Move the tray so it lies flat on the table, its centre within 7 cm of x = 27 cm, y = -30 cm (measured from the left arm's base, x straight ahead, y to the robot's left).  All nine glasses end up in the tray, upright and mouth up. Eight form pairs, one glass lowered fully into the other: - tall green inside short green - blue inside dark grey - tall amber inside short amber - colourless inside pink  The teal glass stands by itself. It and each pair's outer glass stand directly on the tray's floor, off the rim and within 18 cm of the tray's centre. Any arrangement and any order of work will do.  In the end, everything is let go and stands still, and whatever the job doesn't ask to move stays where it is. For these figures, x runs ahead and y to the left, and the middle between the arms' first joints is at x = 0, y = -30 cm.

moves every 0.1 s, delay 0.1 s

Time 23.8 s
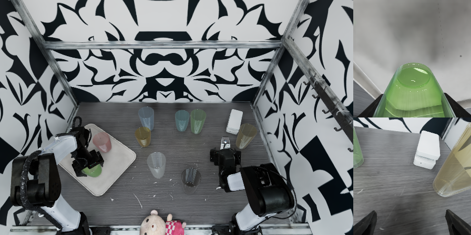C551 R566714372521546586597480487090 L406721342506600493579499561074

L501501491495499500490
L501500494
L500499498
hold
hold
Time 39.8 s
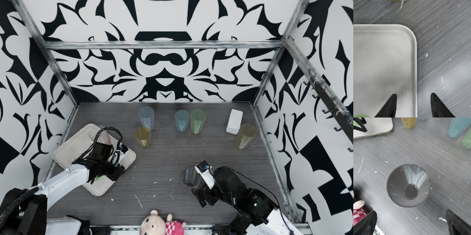C551 R528688319452571551573500568090 L438717344525589538583500444044

L499501498
hold
hold
hold
hold
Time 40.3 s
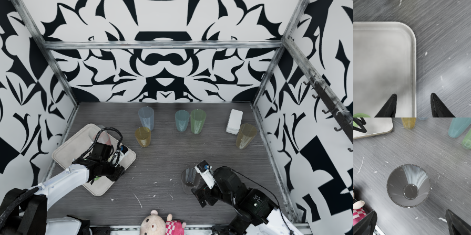C551 R528688319452571551573500568090 L438718344525590537583500444044

hold
R496507504502501501500 L502505505502500500500
R492514508503501503500 L505510509504500499500
R487521513503501503500 L505517509504500499500
R482518517503500503500 L504521507503500499500
R476511523503500503500 L502517505502499500500
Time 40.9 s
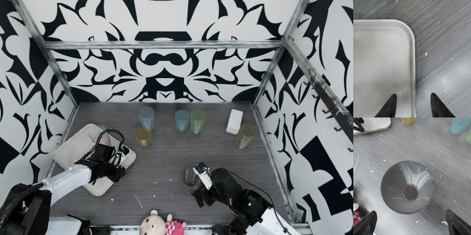C551 R526696321453572551573500568090 L439723344525590536582500443044

R473505526504500503500 L501513503501499500500
R475502525503500503500 L501506504
R478502522502500502500 L501503504
R485497516 L501501503
R490492510503500503500 L500501503
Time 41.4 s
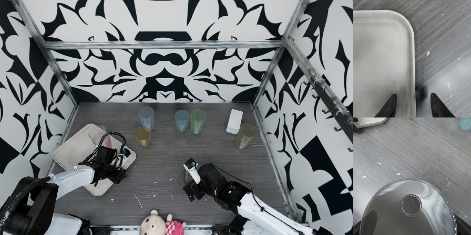C551 R519704328455576548573500568090 L439726344524590536582501442044

R493486507504500504500 L500501502
R495487506503500503500 L500501502
R496488504503500503500 L500501501
R496489504502500503500
R496489503502500502500
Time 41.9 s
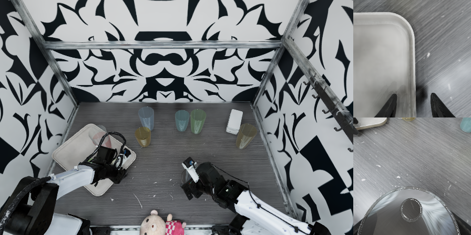C551 R518703329454574549573500568090 L439726344525590537582501443044

R497490503
R498494501
hold
R501501499
R501502499
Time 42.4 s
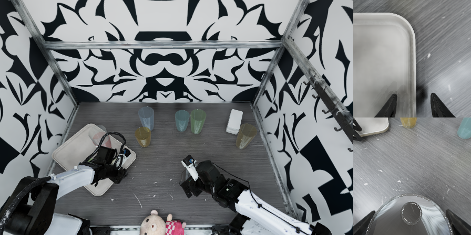C551 R517700330453572551573500568090 L439726344525590537582501443044

R501502499
R501502499
R501502499
R501502499
R501502499
R501502499
R501502499
R501502499
R501502499
hold
R501501499500500500470 L500501500500500500460
R501501499500500500470 L500501500500500500460
R506497489498497498480 L503499498499495500476
R510493478495495496480 L506496497498490501500
R515477463495491495480 L518493496499486500500
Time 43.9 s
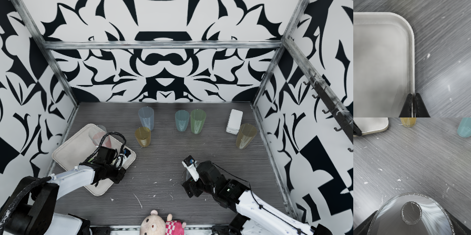C551 R519700328454574550573500568081 L440726344523590538583502445004

R516461454496487496490 L527490495499483500500
R519446450498486498490 L535490497500481499497
R522444449498487498490 L539489500500480498497
R521449446497488496490 L540491503500479498497
R518452446498490496490 L541491505501479497497
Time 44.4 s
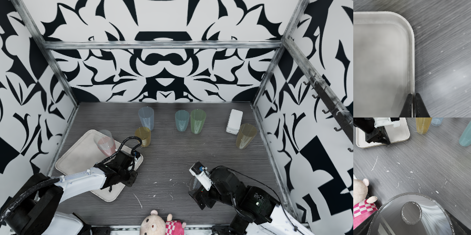C551 R524676310443570543560500580081 L455726340516591539590503456004

R508465446498491497490 L541491505501480497497
R502473450500495500490 L541490505501481498497
R497487458500497499490 L542489507501482497497
R493494468501500499490 L543489507501483497497
R496496492502508500490 L543490507502484497497
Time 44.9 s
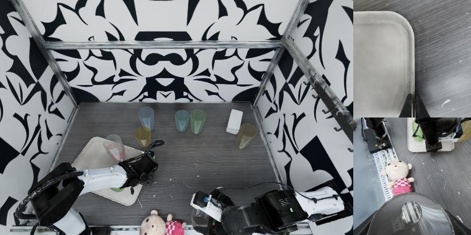C551 R521666282435573521531501595081 L473726340510591541596503471004

R499494505502510502490 L543490507502484498497
R500492512501510504490 L544489508502485498497
R500492510501507503490 L544489508502486497497
R499493507501505503490 L544489509502487497497
R499493506502504502490 L544489509502487498497
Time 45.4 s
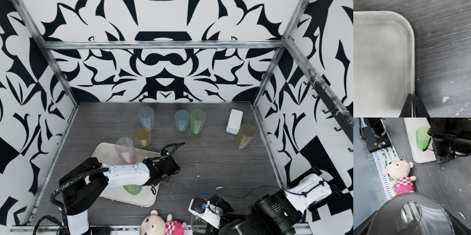C551 R521666283436572526538500592081 L492726342503591542599504484004

R499494505502503502490 L545489509502488498497
R499497503 L546489509502489498497
L544489508502489498497
L543489508502490498497
L543490508502490498497
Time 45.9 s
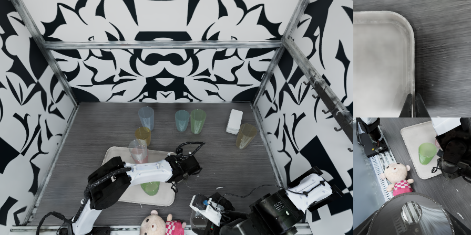C551 R521664284435571529540500591081 L509726344500591542600503492004

L543490508502491498497
L542493509502492498497
L539496508502493498497
L534497508502494497497
L530498507502496496497
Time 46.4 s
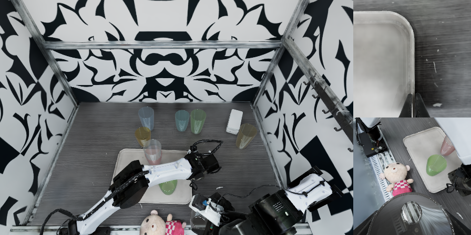C551 R521665284436571529541500591081 L526726347499591542600502499004

L519498505502497497497
L511499503502498498497
L506499502502498498497
L506499502502498498497
L506499501502498498497
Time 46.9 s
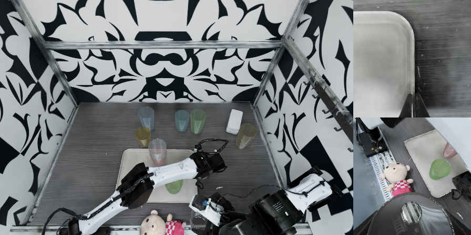C551 R521665284436571529541500591081 L529726348499590543600501500004

L506499502502498498497
L505499502502498498497
L505498501502498498497
L504499502502498498497
L503499502502498498497
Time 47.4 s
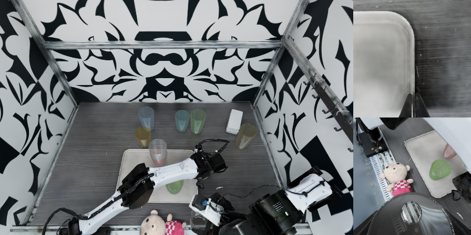C551 R521665284436571529541500591081 L530726348499590543600501500004

L502499503
L502499503
L502499503
L502499502
L502499502
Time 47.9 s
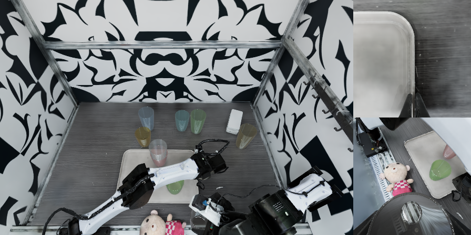C551 R521665284436571529541500591081 L530726348499590544600501501004

L502499502
L501499502
L501499501
L501499501
hold
L501499501500500499540
L501499501500501499540
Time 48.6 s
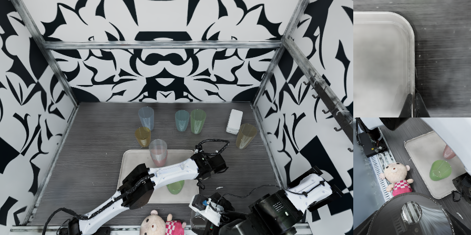C551 R521665284436571529541500591081 L531726349501589545600497503015

L497501498499502502529
L489503494497503507500
L486504493496504508500
L487504493496503508500
L489503494497503507500
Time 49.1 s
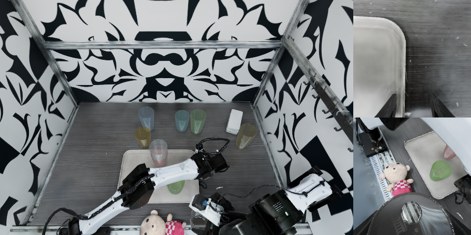C551 R521665284436571529541500591081 L533725350503588547600495504044

L492501496497502505500
L492489494497501504500
L491477493497500504500
L497463492498501502500
L502453492499502500500
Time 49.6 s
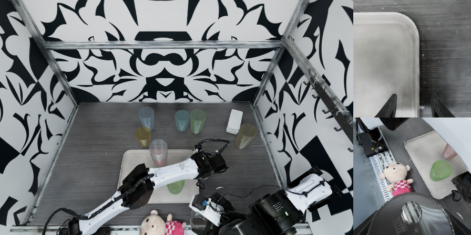C551 R521665284436571529541500591081 L529722348497590544600503502044

L499453501500504498500
L493460509500506498500
L477459526500508499540
L469445540501509497540
R486500501499495501490 L460431555504510494526
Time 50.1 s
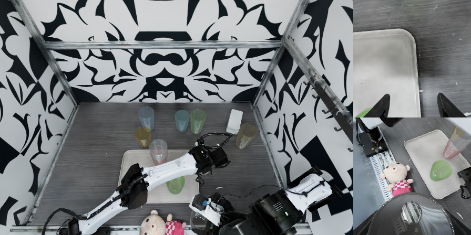C551 R521665284436571528540500592081 L523707353499590543600504493085

R471500503499490503490 L457427561506512493506
R453499522500491504490 L454437558507515493500
R439494534502489506490 L455446556507518493500
R429489546503490507490 L450463551507519494500
R424486550503489507490 L446470551509520493500
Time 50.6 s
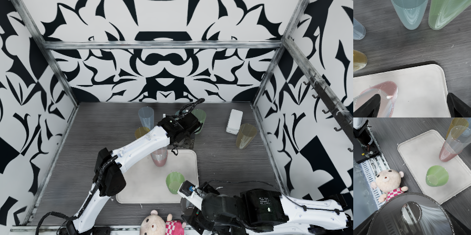C551 R509668298441574532546499589081 L501690373506589546598503482089

R421485552504490509490 L441482545510520493500
R420479555505493512490 L440485544511520492500
R419488553506496513490 L441490541512519491500
R420497551507499513490 L441492541512518491500
R423514543506500512490 L444493538512516491500
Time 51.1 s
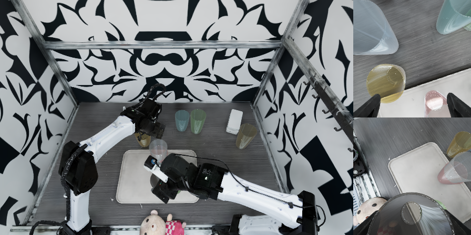C551 R482675318442576530543498590081 L468694386513589544594503467089

R427525537505501511490 L448490536511514492500
R440526529505500510490 L460485532510510493500
R451525523504500510490 L469480528509506494500
R467517516504500510490 L488479520509505494500
R480517510503499509490 L500479515508504494500
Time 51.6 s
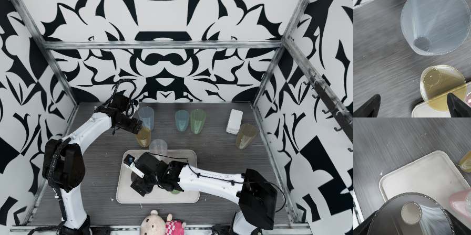C551 R463694327441575530543498590081 L446697395516588545593502462089

R491515505502499506490 L508479513508504494500
R495513503501500503490 L509479513508503494500
R494504503501500503490 L508479513508502494500
R493498504501500504490 L508479513508501494500
R495499503501499503490 L507481512507501495500
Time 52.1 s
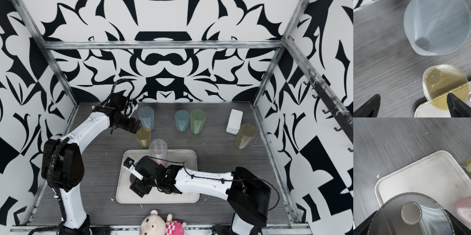C551 R462699327440574531543498590081 L447696396519587546591501460089

R495499503 L505485508506501496500
R496500503 L502490504504500498500
R496499503 L500494501
R496499502 L499496499
R497499501 L499499498
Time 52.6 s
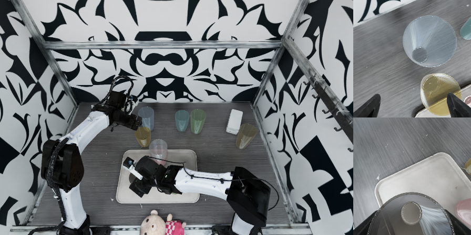C551 R462699328439573531543497590081 L449692398523583551591500459089

L499501498
L499503498
L499504498
L499504498
L498504498
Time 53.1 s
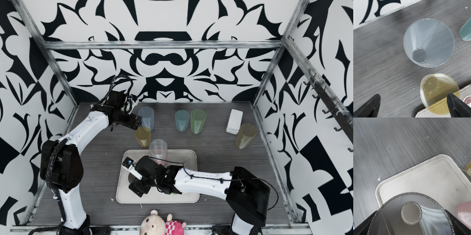C551 R461699328438572531542498591081 L449691398523583551591500459089

L498504498
L498503499
L499502499
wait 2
R501500501500501500514 L506495507504497498500
R501500500500501500510 L513489514509494496500
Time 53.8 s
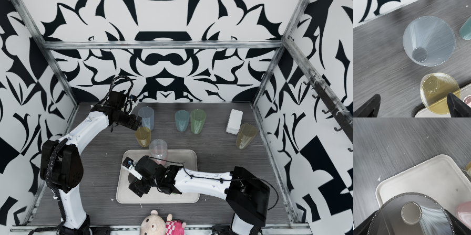C551 R461699328438572531542498591081 L449692398523583551591500459089

R505491498499501498509 L520484517514492494500
R510482496498501496500 L528481516517491493500
R510469494498499497500 L528486513515494494500
R507453494499498500500 L524491512512496495500
R513454502501498502500 L513494511508497497500
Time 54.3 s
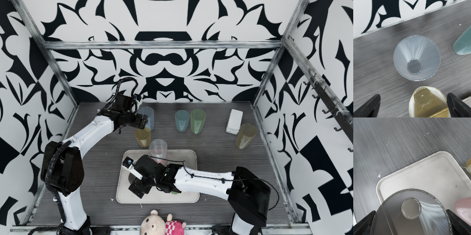C551 R462695327440575529542498591089 L458689401524574563593500464089

R520463510501497502500 L505496509505497498500
R539479526500498500500 L502497507503498499500
R551488537500499499500 L501498505
R561492545500500500500 L501499504
R564496545499500499500 L501500504
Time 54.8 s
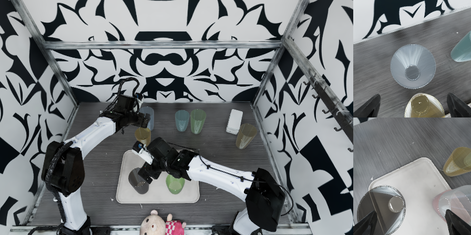C551 R476685342439572534546498589089 L459688402524572566594500466089

R563499545499499499500 L501500504
R560500544499499500500 L502500503
R559500544499498500500 L502501502
R556500545499499500500 L502501502
R554501547499499501500 L501502501
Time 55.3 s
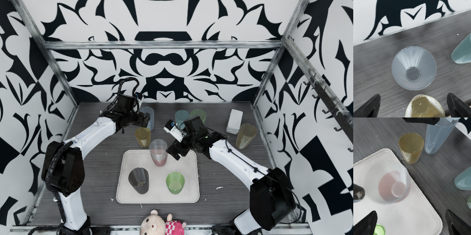C551 R505686367444572540556498583089 L459688403523571567594500467089

R554501548499499501500 L501502501
R554500548498499501500 L501502502
R554500548498499501500 L501502501
R550500545498498501500 L501502501
R547502541498498502500
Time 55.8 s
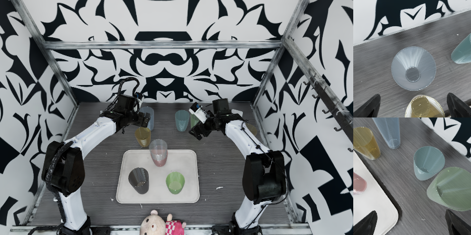C551 R531687393447572545563497578089 L459688403523571567594500467089

R534504533498498502500
R524504527498499501500
R508503512497498501500
R498500502497497502500
R494499494497497502500
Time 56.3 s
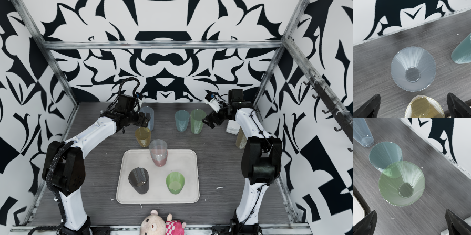C551 R544689406449572548565495576089 L459688403523571567594500467089

R493499493497497502500
R493499494497497502500
R494499494497497502500
R495499495497498502500
R496500497
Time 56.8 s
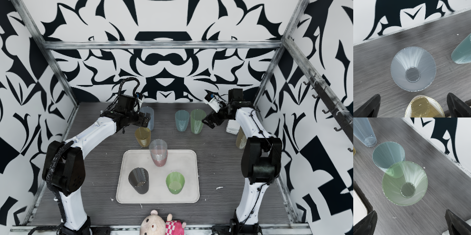C551 R543688405447572545563497577089 L459688403523571567594500467089

R497502498
R498502499
hold
hold
hold
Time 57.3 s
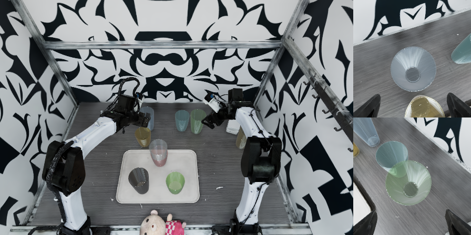C551 R542689404447572544563500578089 L459688403523571567594500467089

hold
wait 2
R498506504502500500500 L501508504501500500500
R496513508503501501500 L503515508503500499500
R492520510 L505524514501500500500
R489528510 L506531516
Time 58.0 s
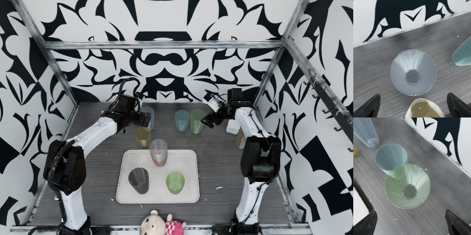C551 R541690406446571546562497578089 L460690406524569568594500467089

R486527511499501500500 L507531519497500502500
R485522513499502500500 L508521523497500501500
R484517514498502500500 L510505528501500500500
R485511517499503499500 L509498527
R484505519501502499500 L505500515
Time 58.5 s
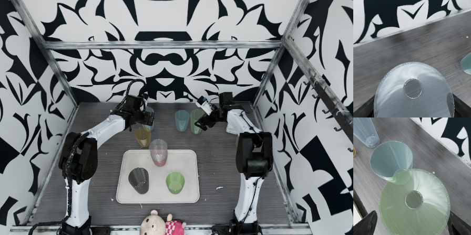C551 R533699409444572542561501579089 L464698416524570568594500467089

R484502518 L501504505
R490502513 L498508496497500501500
R497502508 L497508495497500501500
R503502505 L498507496
R505502504 L498507496
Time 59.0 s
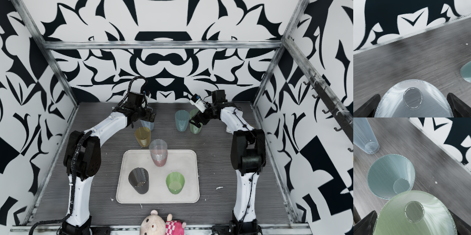C551 R528699413444571542560501580089 L465698419524569568594500467089

R505502504 L498506496
R505502504 L498506496
R504502504 L498505497
R503502503 L499504498
R503501502 L499504498
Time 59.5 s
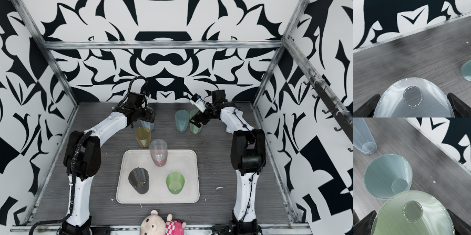C551 R528699413445572543562500579089 L465698418524570567594500467089

R502501501 L499504499
L499503499
hold
hold
hold
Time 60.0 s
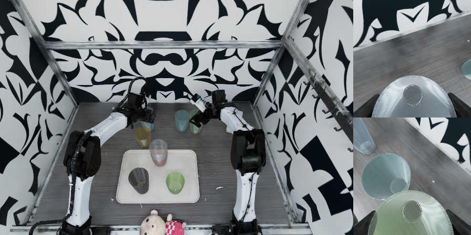C551 R529700414446572544562499578089 L464699418523571567594500467089

hold
R500500500500499500470 L500500500500500500470
R500500500500499500470 L500500500500500500470
R500491491499500500479 L502492496498502501479
R501482482497501500479 L503485492495503502478
R497467460497501500479 L507463489495505502478
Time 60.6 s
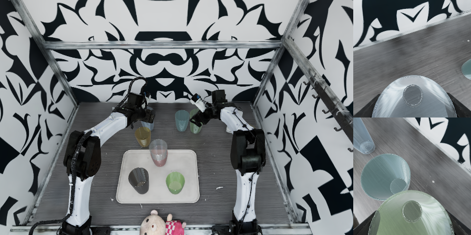C551 R529700414446572543562500578082 L464699417523572565594500467082

R495453439497502500490 L512441487497507502490
R487442423 L517421479500510500490
R478436420 L519414469502512499490
R472445418502502501490 L513421449502514499490
R472458417 L506420434503515499490
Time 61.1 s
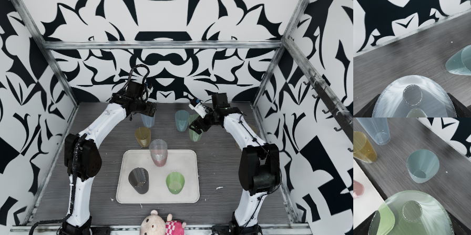C551 R523682387446573542562501578082 L469680411527576559591500459082

R472470417498504500490 L500423422505515498490
R473476417498505499490 L497432416506515497490
R474480418499506499490 L496453412505515498490
R475483419500507500490 L496468412504515498490
R477487425501507501490 L495478414503513499490
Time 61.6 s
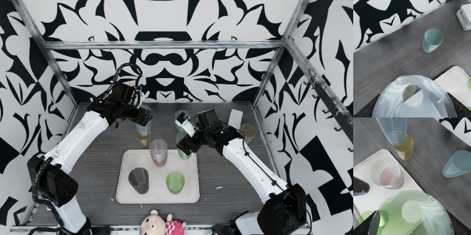C551 R508672353446573541560500580082 L467662379537575555583499445082

R479491432501507502490 L494481416503510499490
R486500448501505501490 L495483417504509498490
R492507460501503500490 L495486417504508498490
R501507480501504500490 L497490424504506498490
R505502493502505501490 L498492433504504498490
